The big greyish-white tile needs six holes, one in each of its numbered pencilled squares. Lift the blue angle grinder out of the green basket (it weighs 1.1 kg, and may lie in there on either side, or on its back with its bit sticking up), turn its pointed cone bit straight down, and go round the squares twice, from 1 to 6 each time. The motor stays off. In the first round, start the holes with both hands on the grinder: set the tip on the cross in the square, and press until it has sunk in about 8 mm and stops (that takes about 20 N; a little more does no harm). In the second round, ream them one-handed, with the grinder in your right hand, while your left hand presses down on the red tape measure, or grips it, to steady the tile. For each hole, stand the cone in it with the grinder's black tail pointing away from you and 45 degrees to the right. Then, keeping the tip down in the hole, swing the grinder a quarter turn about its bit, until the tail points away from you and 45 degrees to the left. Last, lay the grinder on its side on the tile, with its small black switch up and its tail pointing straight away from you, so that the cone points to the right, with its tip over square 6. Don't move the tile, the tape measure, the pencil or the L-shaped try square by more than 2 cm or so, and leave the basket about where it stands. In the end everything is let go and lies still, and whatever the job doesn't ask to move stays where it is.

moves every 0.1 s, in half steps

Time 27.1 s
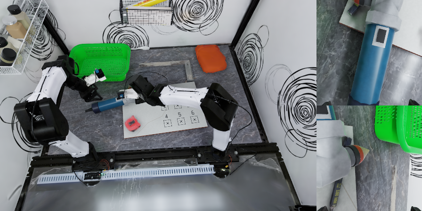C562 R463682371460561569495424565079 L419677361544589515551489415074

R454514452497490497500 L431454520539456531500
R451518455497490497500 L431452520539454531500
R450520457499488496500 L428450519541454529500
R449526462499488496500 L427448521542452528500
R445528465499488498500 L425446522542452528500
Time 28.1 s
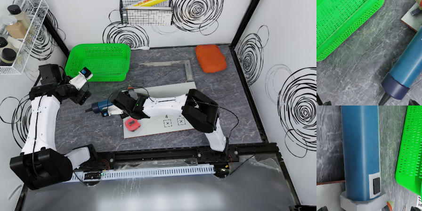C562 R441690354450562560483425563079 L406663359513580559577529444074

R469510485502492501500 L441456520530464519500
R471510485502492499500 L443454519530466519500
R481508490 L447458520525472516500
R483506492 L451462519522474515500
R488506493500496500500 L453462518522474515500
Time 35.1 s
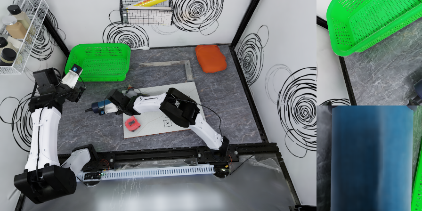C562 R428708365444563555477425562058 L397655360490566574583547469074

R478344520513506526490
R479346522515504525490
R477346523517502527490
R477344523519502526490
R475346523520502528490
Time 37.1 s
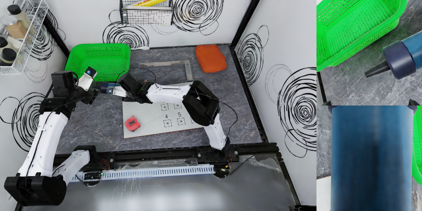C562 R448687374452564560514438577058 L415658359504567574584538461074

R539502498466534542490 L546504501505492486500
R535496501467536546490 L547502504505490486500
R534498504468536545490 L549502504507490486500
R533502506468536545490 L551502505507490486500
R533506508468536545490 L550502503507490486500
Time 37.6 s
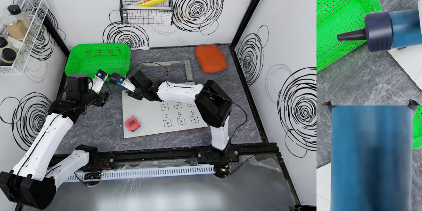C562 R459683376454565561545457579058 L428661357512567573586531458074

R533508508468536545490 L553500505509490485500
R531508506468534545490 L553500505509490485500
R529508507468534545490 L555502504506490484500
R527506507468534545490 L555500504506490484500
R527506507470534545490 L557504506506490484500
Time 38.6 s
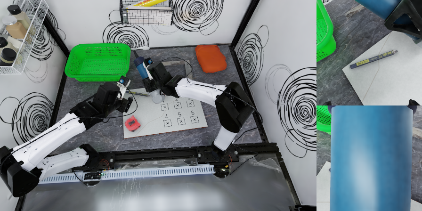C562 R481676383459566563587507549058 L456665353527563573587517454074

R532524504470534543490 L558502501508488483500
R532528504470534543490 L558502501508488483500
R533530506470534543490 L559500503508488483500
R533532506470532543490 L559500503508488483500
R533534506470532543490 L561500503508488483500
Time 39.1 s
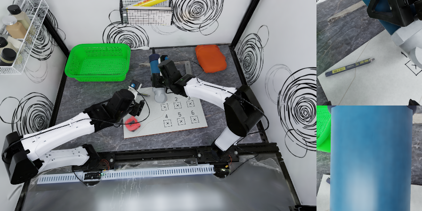C562 R493676385462567564592532522058 L470668350533560573587510453074

R530538505470532543490 L561498503508488483500
R528538503472532542490 L563496502508490483500
R526540504472532544490 L565492504510490481500
R523540502474530542490 L565486504510490481500
R509536502480520534490 L548478508510488483500
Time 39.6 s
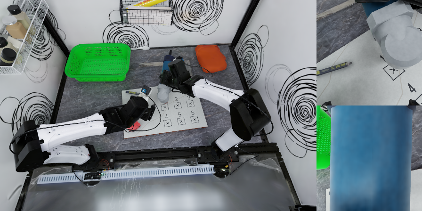C562 R504678387464569563586551493058 L482673346537558572587505451074

R503534503483516531490 L542476510510488483500
R498534501485512529490 L538476511510488483500
R500536500485512529490 L539480508511490485500
R500538500486510524490 L536482509509490487500
R494536500489506520490 L526478512508490490500
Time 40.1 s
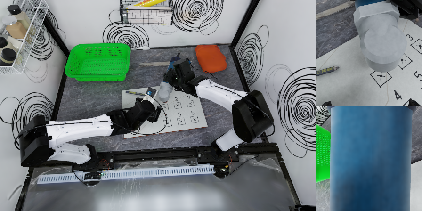C562 R509679387465570563577559478058 L489673345540555574588501452074

R489536499492502517490 L521478511508490490500
R487536497492502517490 L519480510508490490500
R491536496492502517490 L520484507508492492500
R494536500492502517490 L523486508506492492500
R494536502492502517490 L523486508506492492500
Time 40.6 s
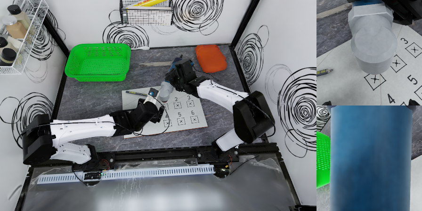C562 R511679387464570562572563471058 L492673344541553574588498453074

R490536501493500514490 L519484510506492492500
R485534500495498512490 L513482511507492494500
R481534497497494511490 L509482512507492494500
R481534497496494509490 L507482513507492496500
R481534497498492509490 L507484511507492496500
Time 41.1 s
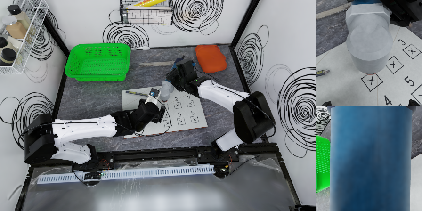C562 R511680387464569562570564468058 L493673344541552574588497453074

R481534497498492507490 L507484511507492496500
R481530499498494507490 L504486509505494497500
R484522502497496505490 L502490508503496497500
R486514508 L501494504
R489510507
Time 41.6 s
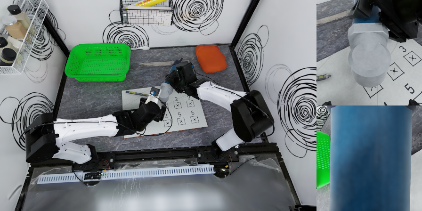C562 R510683387461569560569566469058 L494671346540550577589497455074

R495506505
R497500503
R497496503
R497496505
R499496504
R499496504 L506506515
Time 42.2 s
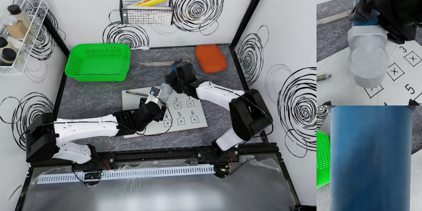C562 R509684387460570560569566469058 L494671346540550577590497456074

R499496502 L514512529499498502500
R501496504 L524522545
R501496504 L526526551
R499496502 L523524548498504501500
R499496502 L519514534498506501500
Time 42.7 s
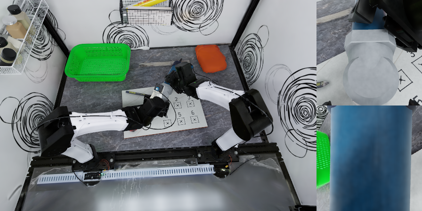C562 R509684387460570560569566469058 L497676354536552578591498459074

R499496502 L520506528499506498500
R501496504 L518506522499506498500
R499496502 L516510521500506500500
R499496502 L511514520501506502500
R499496502 L511510518500506500500
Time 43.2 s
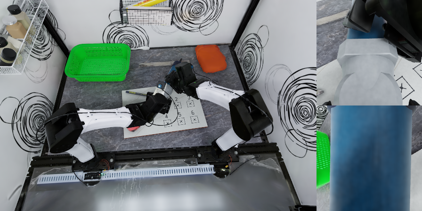C562 R509684387460570560569566469058 L500678358537551578591498458074

R501496504 L508506514
R501496504 L510506514
R499496502 L510506516
R499496502 L510508514
R499496502 L505506511
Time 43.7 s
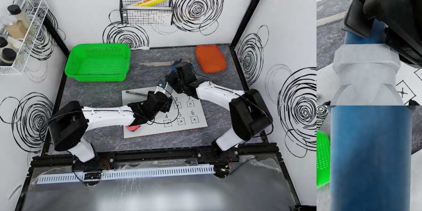C562 R509684387461570560569566469058 L501679360537551578591497458074

R501496504 L503504505
R499496502 L503502503
R499496502 L503502503
R499496502 L503504503
R499496502 L501504504
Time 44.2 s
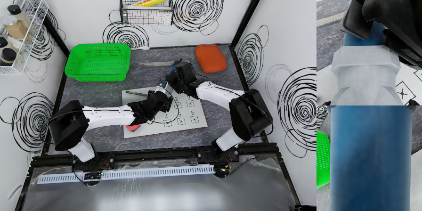C562 R509684387461570560569566469058 L502680361538551577590497457074

R499496502
R499496502
R499496502
R499496502
R499496502 L500500500500500500460
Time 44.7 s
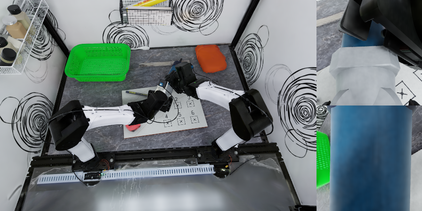C562 R510684387461570560569566469058 L502680361539551577590498456065

R499496502 L498500501500500500460
R499496502 L499500498500500500460
R499496502 L501500498500500500460
R499496502 L501500498500500500460
R499496502 L503500497500500500460
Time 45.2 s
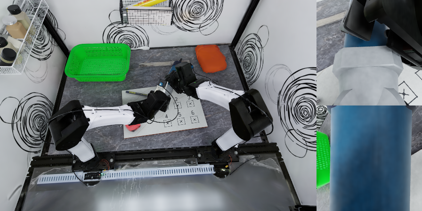C562 R510684387461570560569566469058 L501680361538551577590498456056

R498496501
R498496501
R499496502
R499496502
R499496502
R498496501
R499496502
R499496502
R501506502 L501510502
R501518504 L502520501
R501532504502500499490 L503534503501500498490
R502546501 L501548502
R501548498502502499490 L499546498
R503542495 L499540496
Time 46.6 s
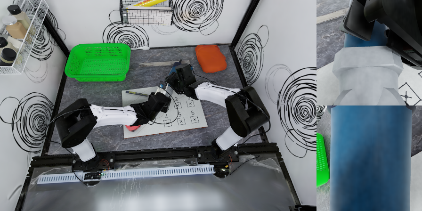C562 R510689388461570560570565470058 L502685363538550578590497457056

R501530496 L497530497
R500526494 L497524497
R502528491498502501490 L496526493
R503532487 L496528491499504502490
R503536481493502498490 L495532487495506505490
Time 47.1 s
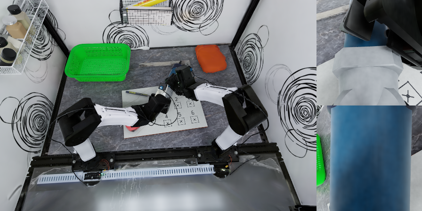C562 R510692389462570560571564470058 L502688363538549578590497458056

R506542476491500496490 L494536483491506506490
R512548468487498491490 L494542479489508507490
R519558460484498488490 L497550474486508510490
R527568452481496484490 L500560469482510511490
R535580443477496481490 L503570462478512512490
R536588439476494479490 L503582456474514513490
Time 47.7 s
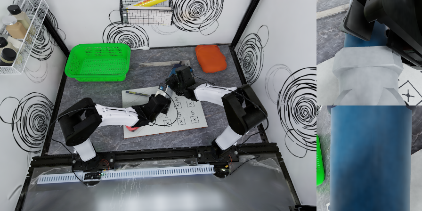C562 R510692388461570560570564470058 L502688363538550578591497458056

R535596435474492478490 L503592450472516513490
R536600433473492476490 L502598446469516514490
R536602433471492475490 L502600444468518512490
R538604430470492473490 L501604442466518513490
R537606428470490473490 L500608438464520513490
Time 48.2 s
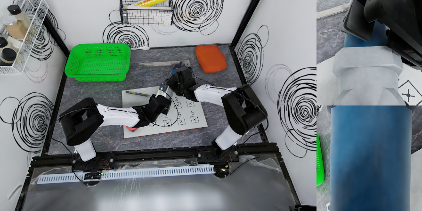C562 R511693388461569560570565471058 L503689363538549578591497458056

R537610426468490473490 L500612436462520514490
R536612424468490471490 L499616432460520514490
R536616423468488471490 L498620430458522515490
R534614423468488471490 L498620428458522515490
R534614423468488471490 L498620428458522515490
R534614423468488471490 L498618428458522515490
R534614423468488471490 L498618428458522515490
R534614423468488471490 L496618429458522515490
R534612423468488471490 L496618429458522515490
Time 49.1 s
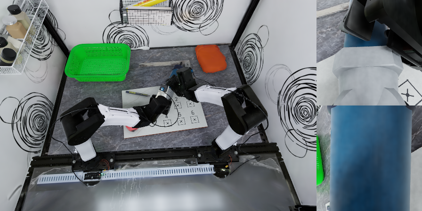C562 R511694388461569561570565470058 L503690362538550578590497457056

R534612425468488471490 L496618431458522515490
R534612425467488469490 L496618431458522515490
R534612425467488469490 L496618431458522515490
R529610422464492474490 L502616427458522513490
R527608421461494479490 L507612424457522511490
R526608419460494481490 L508612421457522509490
R524608417459496484490 L514608420456524507490
R520604416456500489490 L518606417455524503490
R517602415454500491490 L520602416457524503490
R518600417454500491490 L520600416457524503490
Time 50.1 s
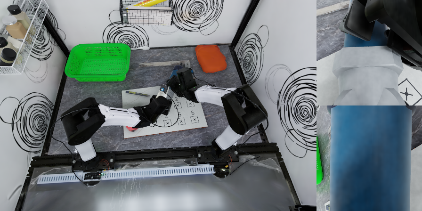C562 R512694388461570560570565470058 L504690362538550578590497457056

R518600417456500489490 L520600416457524503490
R518600419456500489490 L520600416457524503490
R518600419456502489490 L520600416457524503490
R518600419456502489490 L520600416457524503490
R518600419456500489490 L520600416457524503490
R518600417456500489490 L520600416457524503490
R518600417456500489490 L520600416457524503490
R514580434463502493490 L518578433467520500490
R512562451472504497490 L518556450475516500490
R507526473484506502490 L514520474491510496490
R503492497498508509490 L509484496505502495490
R501466504503508512490 L507456502509500494490
R499436511505508513490 L504426509513498493490
R509422512505508513490 L515412511513498493490
R520408513505508513490 L523396510512498491490
R547418515507508511490 L551404514512498491490
R568438515504508509490 L571422512510498491490
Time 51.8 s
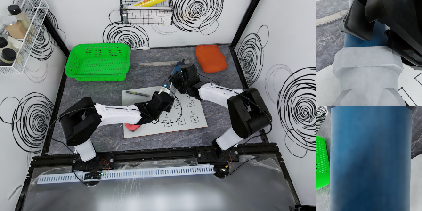C562 R515687390459568561568567471058 L507683364537550578590500457056

R579460510502506508490 L587442510509498487490
R584478507501506504490 L595460508507498486490
R562498498499504504490 L573478502506498484490
R537512492498504507490 L550492495505498486490
R520524489498506507490 L526504489503498489490
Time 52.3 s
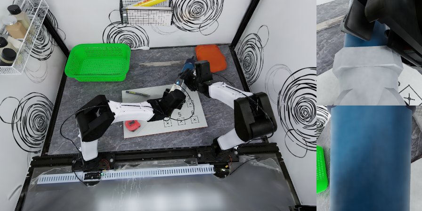C562 R528686392460568562568567471058 L520683366538549578590499457056

R508528490498504507490 L516508492504498491490
R503530487495502505490 L513510493502498493490
R502534485492502502490 L508516492500500494490
R505542478488502501490 L505522488497500497490
R505550472485500498490 L502530485496502499490
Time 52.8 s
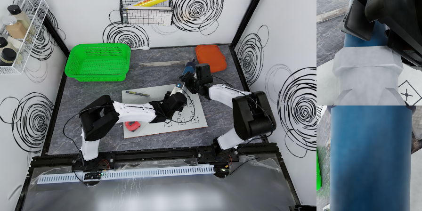C562 R529691390461569560569566469058 L521687365539550577590498457056

R512564460480500495490 L505544478490504503490
R518574450475498492490 L503556472487506507490
R516564450477498492490 L502548475489506507490
R517576446475496490490 L504564466486510508490
R520584441472496489490 L503576462482512511490
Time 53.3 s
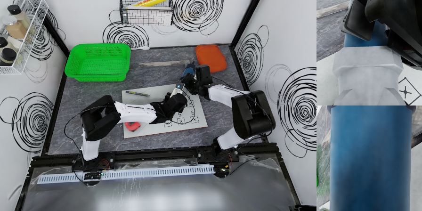C562 R530693390461570560569565469058 L522688364539551577590497457056

R521590439470496489490 L503586456478512510490
R521592437470496487490 L502590454476514510490
R520596435467496486490 L504594451474514511490
R522600434467496486490 L503600448471516510490
R522600432467494484490 L502602446470516510490
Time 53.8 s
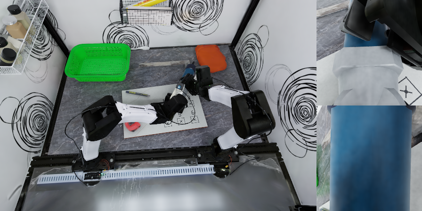C562 R530694390460570560569566469058 L522689364538551577590498457056

R521602430465494484490 L503606441468518511490
R523604428464494482490 L503610439468518511490
R523604428464494482490 L504614435466518511490
R522604426464494482490 L504612435466520511490
R522602426464494482490 L502612435466520511490
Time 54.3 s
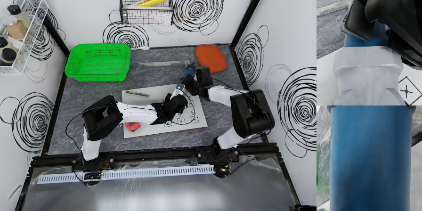C562 R530694390460570560569566469058 L522690364538551577590497457056

R522602426464494482490 L502610435466520511490
R522602426464494482490 L502610435466520511490
R522602426464494482490 L502610435466520511490
R522602426464494482490 L501610434466520511490
R522600426464494482490 L502610435466518511490
R522600426464494482490 L502610435464520512490
R522600426464494482490 L502610435464520512490
R516576444474496486490 L503584450473516507490
R513554462483500490490 L507558463483512505490
R507512486497504497490 L506516482495506497490
R503472510509506504490 L505474503508500492490
R500440516514508507490 L504444507513498488490
R498410523519510510490 L504414514517496487490
R508396523519508510490 L514398515515496486490
R519382524519508508490 L524384514515496486490
R544394528517508508490 L551390520515496488490
R565416528515506509490 L572406521513496488490
R579442525510504508490 L589430518511498487490
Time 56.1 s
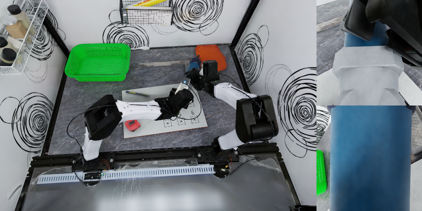C562 R537685393460566564568568472058 L529682368537549579590500457056

R586462519507504504490 L596448512508498483490
R559476512505502503490 L571462504508496481490
R531484508505500505490 L546472502506494482490
R512496507503500505490 L521482501506494484490
R502506508503500505490 L512492499505494486490
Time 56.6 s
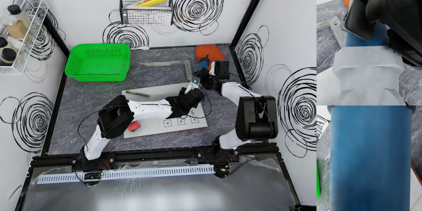C562 R548686395462567564569566471058 L539683369539549578590498456056

R499514502502500506490 L510500497503496489490
R501518496499500504490 L509504494502498493490
R503522489497500503490 L508510490501500496490
R504526484494500500490 L507516488499500496490
R510540475489498497490 L506530482496502501490
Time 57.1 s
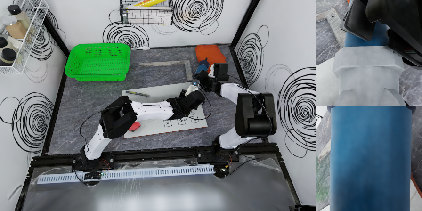C562 R548691394462569562570565470058 L540688368539550577590497457056

R516552465484498494490 L507544478491506506490
R519562460481496490490 L503558470488508509490
R519576454480494487490 L503572464485510512490
R522586451477494483490 L502584460483512515490
R524590448477494481490 L500588459481512515490
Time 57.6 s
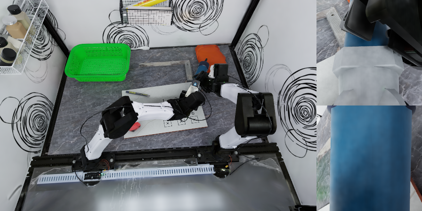C562 R548692393462569562570565470058 L540689368538550577590497457056

R525594446474494480490 L499594455479514516490
R529598443474494478490 L498598451478514518490
R528598441473494476490 L497600449476516519490
R529602439471494475490 L496604445474516519490
R531606436470492473490 L496610443474516519490
R532612434470492473490 L495616441472518520490
R534616431468492471490 L495620439471518522490
R532614432470492471490 L493620440471518522490
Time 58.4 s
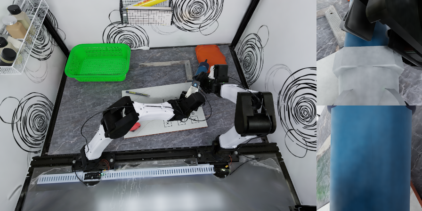C562 R549694393462569562569565470058 L540690367538551577590497457056

R532612434470492471490 L493618440471518522490
R530612434470492471490 L491616440471518522490
R530610434470492471490 L491616442471518522490
R530610434470492471490 L491616442471518522490
R531610436470492471490 L491616442471518522490
R531610436470492471490 L491616442471518522490
R531608436470492471490 L491616442471518522490
R530610434470492471490 L491616442471518522490
R530608434468494473490 L496612437470518520490
R530608432466494474490 L499610434469518516490
R530608432466496474490 L501610434469518514490
R530608432465496476490 L506608428466518513490
R529606430463498477490 L509604425466518511490
R529606430463500479490 L513604422465520509490
R529606430463500479490 L511604423465520509490
R529606430463500479490 L511604425465518509490
R529606430463498479490 L511604425465518509490
R529606430463500479490 L511604423465518509490
R529606430463500479490 L511604425465518509490
R529606430463500479490 L511604425465518509490
R529606430463500479490 L511604425465518509490
R529606430463500479490 L511604423465520509490
R523586444469500483490 L512580437472516505490
R518566456474502488490 L513554453480512503490
R507530478485504498490 L510514475493506498490
R497496495494504508490 L507472496504500493490
R494468502497506511490 L504444501510498491490
R494440508502506514490 L504414507513496488490
R480424501499506513490 L497398497512496489490
R469410494499506513490 L488380487512496489490
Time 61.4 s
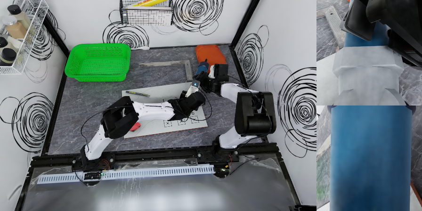C562 R548692393462569561570565470058 L540688368538551577591496458056

R444418475499508513490 L470386464512496491490
R424436462497508513490 L459400445512498491490
R413458452495510512490 L453416430512498489490
R438476460493512512490 L476432440510502489490
R449488453490516511490 L484442432509506487490
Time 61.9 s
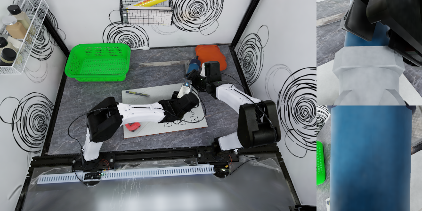C562 R534683388458567561571566476058 L528681362532550580593498464056

R451494447490520509490 L487446425509510487490
R438492438490520511490 L473446414511512487490
R457486453492522510490 L492440430513512488490
R464484456493522512490 L493442434513514488490
R465488451493524512490 L489448433513514486490
